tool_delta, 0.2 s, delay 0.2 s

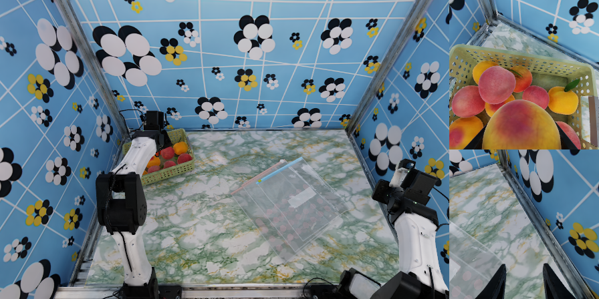R 532 695 398, 34 66 67, 89 0 -45, 39. L -287 729 636, -26 76 59, 88 -7 47, 60. Camera 884, -1 77 64, 100 1 0

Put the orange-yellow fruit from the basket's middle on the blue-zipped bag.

R500500500500500500499 L454542468491496515495
